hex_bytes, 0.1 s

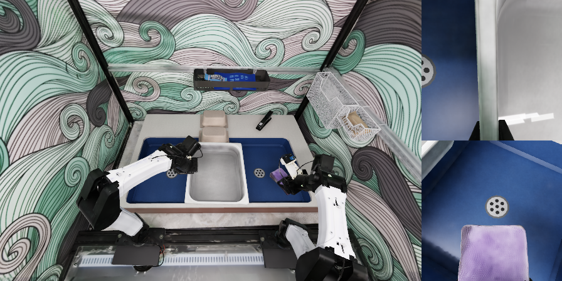R 339 685 342, -24 84 49, 87 -3 48, 53. L -82 721 414, 15 93 33, 99 -16 -1, 13. Camera 857, 2 77 63, 100 -2 0

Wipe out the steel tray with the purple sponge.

7AF8A380A7A2810885DE58007FB800800800800FFF
